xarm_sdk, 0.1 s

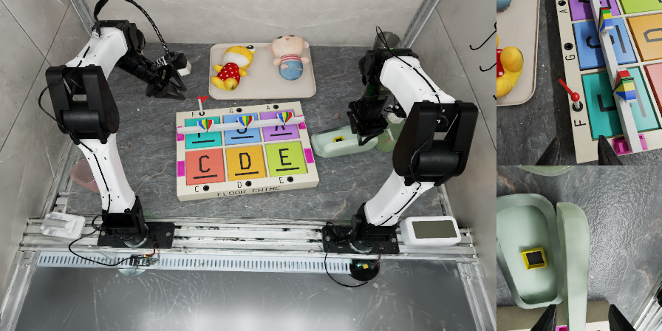R 271 -308 124, -14 -4 -99, -96 -23 15, 43. L 390 208 151, -1 -68 -73, -100 2 -1, 28. Camera -197 -1 840, 45 1 -89, 2 -100 1
right.set_servo_cartesian([270.5, -308.0, 123.5, 171.4, -0.4, -76.3])
right.set_gripper_position(399)
left.set_servo_cartesian([390.4, 208.1, 150.6, -179.5, -43.2, -91.5])
left.set_gripper_position(262)

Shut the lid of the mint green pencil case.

right.set_servo_cartesian([270.1, -307.5, 115.3, 170.4, -0.7, -76.2])
right.set_gripper_position(406)
left.set_servo_cartesian([390.2, 207.8, 150.9, -179.4, -43.2, -91.5])
left.set_gripper_position(270)
